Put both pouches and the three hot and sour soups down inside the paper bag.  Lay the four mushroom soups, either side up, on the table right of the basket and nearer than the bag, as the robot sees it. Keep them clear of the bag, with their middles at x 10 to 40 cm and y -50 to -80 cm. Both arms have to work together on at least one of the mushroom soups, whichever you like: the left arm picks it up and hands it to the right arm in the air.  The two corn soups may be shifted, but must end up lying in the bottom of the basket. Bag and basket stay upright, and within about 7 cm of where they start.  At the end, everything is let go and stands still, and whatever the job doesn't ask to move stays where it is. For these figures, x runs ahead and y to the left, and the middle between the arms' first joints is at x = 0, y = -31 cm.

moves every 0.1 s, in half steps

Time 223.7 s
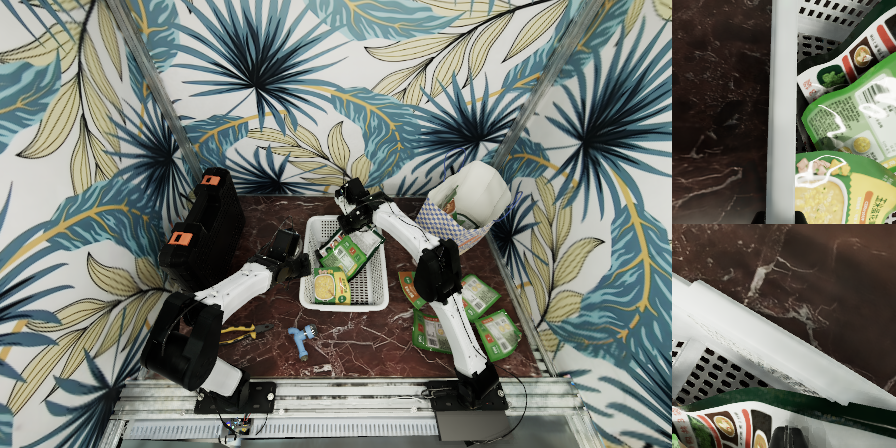C552 R512693402476589539586501550000 L479696363531581550593464501011

R506524521
R527522508
R541520500
R557518490500504497500
R570512484497506494500
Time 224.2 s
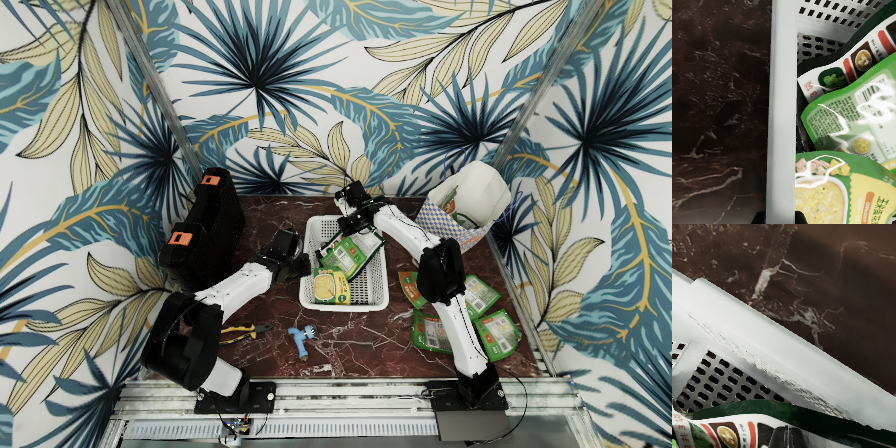C552 R513696401474588539586502552000 L479696363531581550593464501011

R575504484497508494500
R571492485502506496500
R576494478500508494500
R583496471497508491500
R584502467493508490500
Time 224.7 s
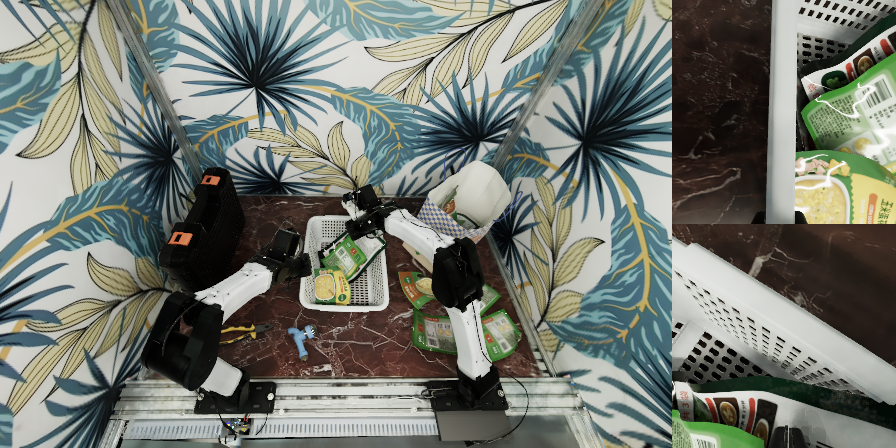C552 R518693397470586542585503553000 L480696363531581550593464501011

R583510463492510488500
R583518457490510487500
R585524450489510486500
R578530457486510485500
R570536464484510483500
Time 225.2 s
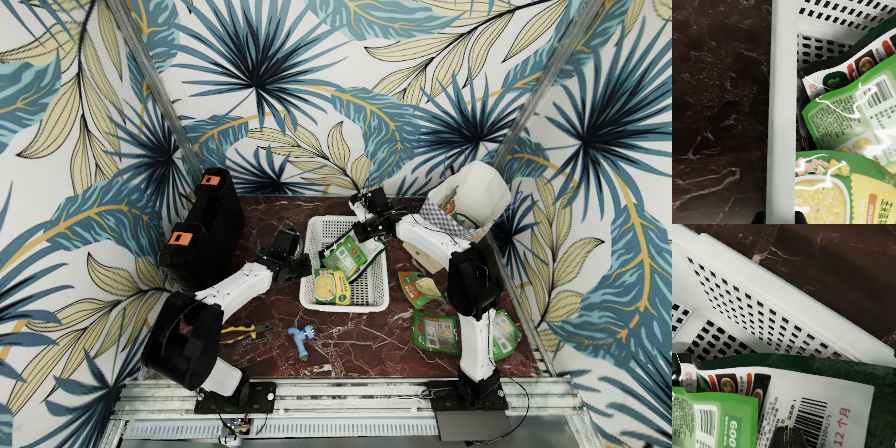C552 R522689394468583546585503553000 L480696363531581550593464500011

R562518475481510482500
R558496483481510482500
R560456476484510483500
R557422473488510484500
R542420452496520490500
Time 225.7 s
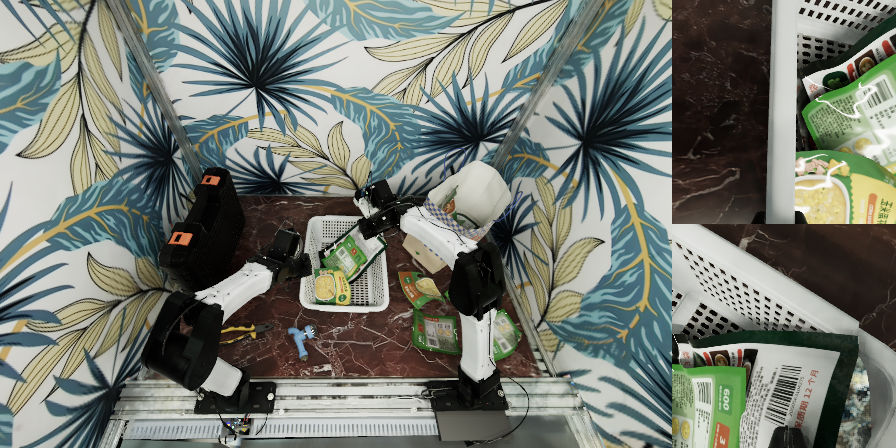C552 R527683392474587541586502550000 L480696363531581550593464500011

R526418431504530496500
R516438418511540500500
R502458415517546503500
R506476451515538505500
R508486471517542506500
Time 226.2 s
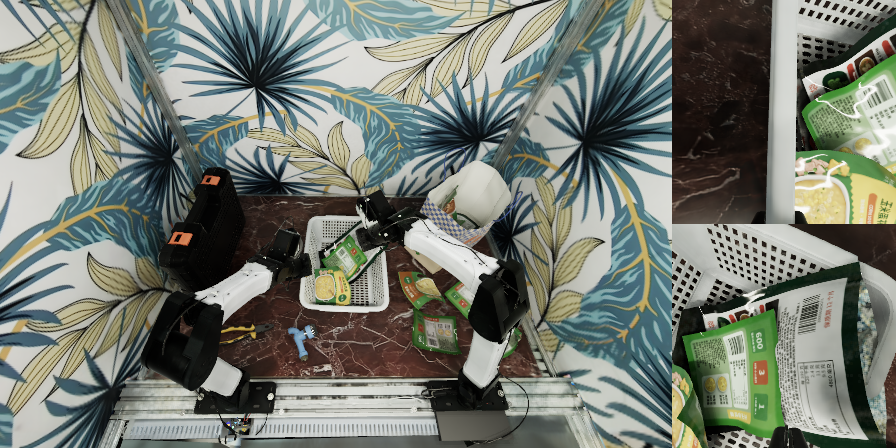C552 R526676376483587547593499537000 L480696363531581550593464500011

R509484480518542508500
R512482475520542506500
R506472480518530508500
R507468487520528509500
R514472492518528508500
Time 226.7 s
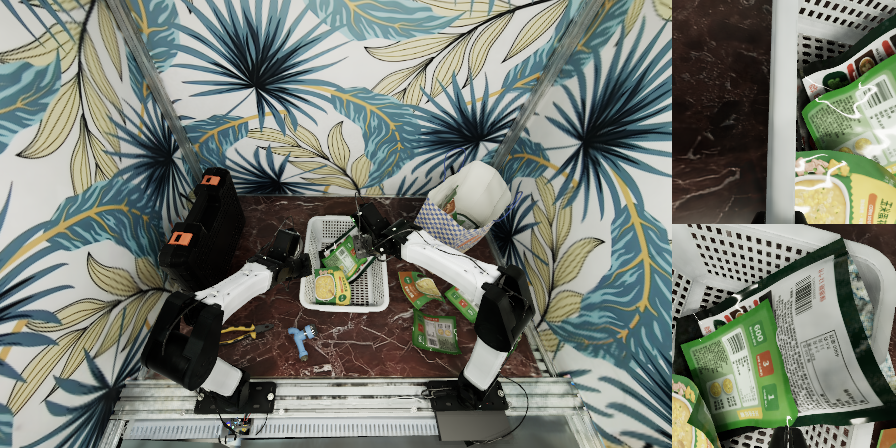C552 R526677371490584554598498521000 L480696363531581550593464500011

R513478488517526506500
R510478485515522505500
R510478488515522505500
R513478488514522506500
R513478488514522506500
